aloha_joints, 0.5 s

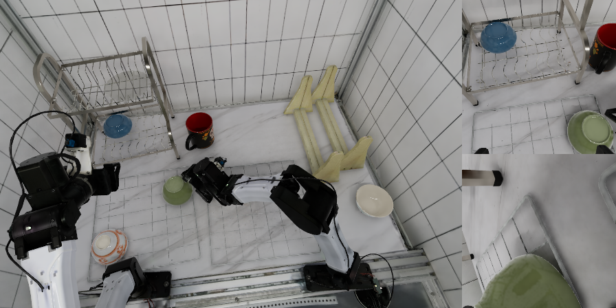R joints 54 123 74 10 -1 89, 324 148 45, 45 63 -63, -34 -54 -77, 89. L joints 16 46 65 -56 13 9, 241 336 309, 82 0 -58, 0 -100 0, 69. Camera -100 0 864, 55 0 -83, -4 -100 -3
[0.278, 0.795, 1.136, -0.970, 0.219, 0.161, 0.75, 0.950, 2.142, 1.287, 0.169, -0.012, 1.549, 0.96]

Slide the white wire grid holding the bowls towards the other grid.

[0.278, 0.795, 1.136, -0.970, 0.219, 0.161, 0.76, 0.958, 2.069, 1.280, 0.140, -0.016, 1.574, 0.97]
